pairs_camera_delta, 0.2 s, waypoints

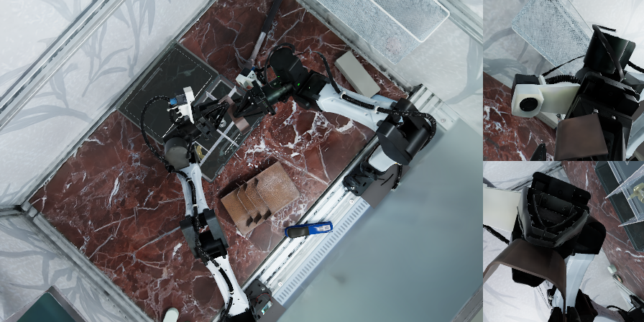R -8 -127 962, -84 51 18, 38 33 86, 3. L -49 -156 970, 80 -59 -14, 30 58 -76, 22. Camera 1157, 0 -7 -100

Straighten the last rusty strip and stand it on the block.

R: position x=+0 y=+0 z=+2 rotation rx=+1.4 ry=-0.9 rz=-0.4 grip=-3 | L: position x=-1 y=-1 z=+3 rotation rx=-1.2 ry=+0.6 rz=+0.2 grip=-22
